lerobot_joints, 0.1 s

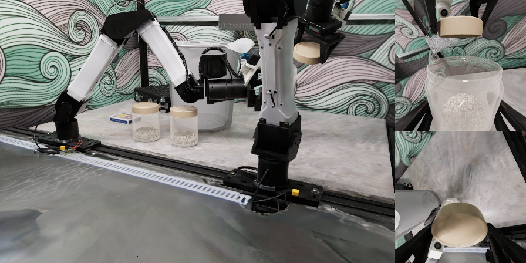R joints -10 78 91 -83 -15 21, 274 -306 272, 39 20 -90, -39 -85 -35, 88. L joints -62 126 69 60 -1 27, 284 -227 173, 48 -87 5, -77 -45 -46, 85. Camera -626 -463 324, 84 45 -30, 47 -88 0
{"right_j1.pos": -9.7, "right_j2.pos": 78.1, "right_j3.pos": 91.0, "right_j4.pos": -82.6, "right_j5.pos": -15.2, "right_j6.pos": 20.5, "right_grip.pos": 94, "left_j1.pos": -61.7, "left_j2.pos": 126.4, "left_j3.pos": 69.5, "left_j4.pos": 59.7, "left_j5.pos": -1.1, "left_j6.pos": 27.1, "left_grip.pos": 90}

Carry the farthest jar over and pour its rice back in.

{"right_j1.pos": -11.1, "right_j2.pos": 86.7, "right_j3.pos": 86.6, "right_j4.pos": -77.3, "right_j5.pos": -9.6, "right_j6.pos": 12.0, "right_grip.pos": 50, "left_j1.pos": -62.2, "left_j2.pos": 117.5, "left_j3.pos": 57.1, "left_j4.pos": 67.0, "left_j5.pos": 13.4, "left_j6.pos": 24.8, "left_grip.pos": 47}
